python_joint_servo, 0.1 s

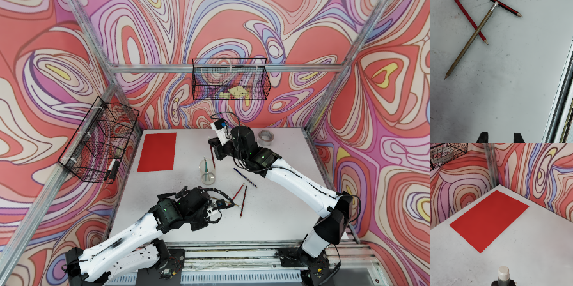R joints 45 100 98 -20 -3 5, 372 82 340, 62 69 -37, 71 -69 -10, 6. L joints -56 57 54 -58 1 20, 133 103 172, 25 -41 -88, -95 -29 -13, 16. Camera -84 69 904, 62 0 -78, -1 -100 -1
right.servo_j([0.785, 1.745, 1.703, -0.341, -0.061, 0.091])
right.gripper.move(0.006)
left.servo_j([-0.976, 0.988, 0.935, -1.009, 0.023, 0.353])
left.gripper.move(0.016)

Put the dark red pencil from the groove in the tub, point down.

right.servo_j([0.775, 1.845, 1.716, -0.186, -0.077, 0.080])
right.gripper.move(0.000)
left.servo_j([-0.976, 0.988, 0.935, -1.008, 0.023, 0.353])
left.gripper.move(0.015)
